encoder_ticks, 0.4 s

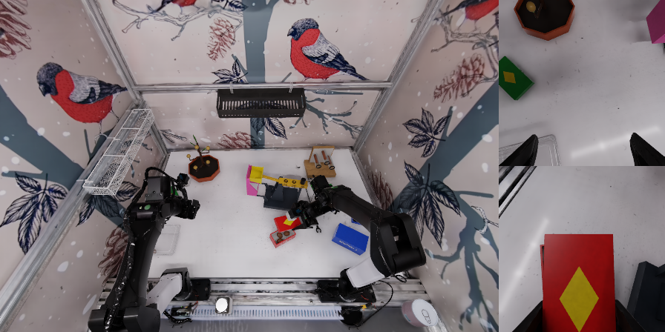R joints 14 90 55 -50 -44 -94, 236 -122 104, -10 70 -71, 94 30 16, 58. L joints 5 58 58 -57 13 16, 257 291 211, 55 -16 -82, -25 -97 2, 82. Camera -121 34 899, 64 2 -77, 1 -100 -2
2212,3068,2672,1481,1546,973,58,2102,2708,2710,1394,2192,2230,82

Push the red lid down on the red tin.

2214,3088,2671,1424,1629,848,47,2103,2707,2725,1379,2186,2235,83
